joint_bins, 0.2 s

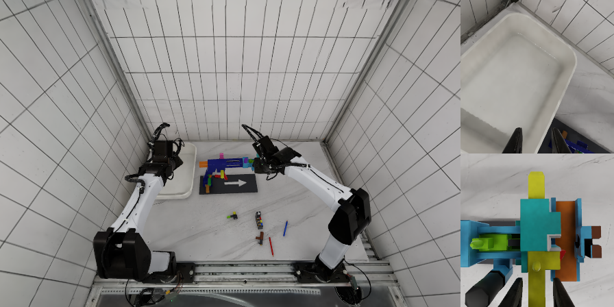R joints 35 102 94 -53 15 30, 384 -86 206, 53 6 -85, 4 -100 -4, 26. L joints -2 78 69 -35 -12 -38, 391 323 237, 70 17 -69, 51 -80 32, 22. Camera -120 61 893, 65 0 -76, 0 -100 0

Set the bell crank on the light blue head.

128 128 129 127 128 129 73 127 126 125 131 129 130 58
